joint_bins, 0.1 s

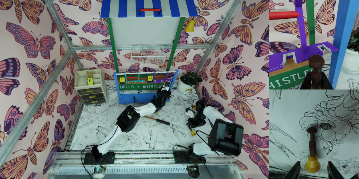R joints -18 85 49 -59 4 -33, 198 -381 61, -10 -3 -99, 25 -97 0, 42. L joints -54 145 115 25 -33 -1, 489 -195 198, 94 -34 -7, -34 -94 -3, 13. Camera -115 62 903, 63 0 -78, -1 -100 -1

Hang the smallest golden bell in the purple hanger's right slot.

128 128 128 128 128 128 120 129 132 135 125 128 128 19
